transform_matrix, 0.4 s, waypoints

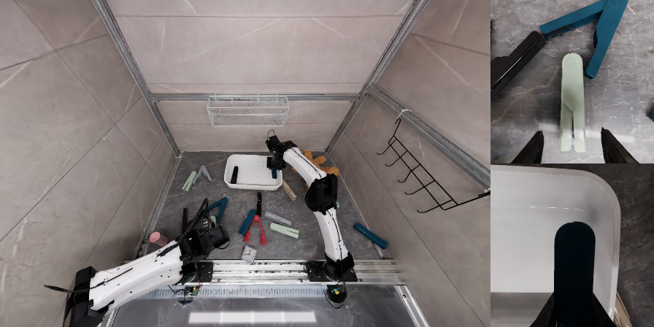R 499 -111 113, 32 -3 -95, -7 -100 1, 29. L 138 224 82, 50 8 -86, 16 -99 0, 53. Camera -47 65 801, 64 0 -76, -1 -100 0
right matrix: 0.944 -0.068 0.322 0.499 -0.060 -0.998 -0.034 -0.111 0.323 0.013 -0.946 0.113; gripper: 0.029
left matrix: 0.854 0.157 0.495 0.138 0.134 -0.988 0.081 0.224 0.502 -0.003 -0.865 0.082; gripper: 0.053

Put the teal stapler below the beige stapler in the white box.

right matrix: 0.943 -0.069 0.326 0.495 -0.062 -0.998 -0.032 -0.113 0.328 0.010 -0.945 0.066; gripper: 0.000
left matrix: 0.864 0.149 0.481 0.155 0.125 -0.989 0.082 0.227 0.488 -0.011 -0.873 0.042; gripper: 0.054
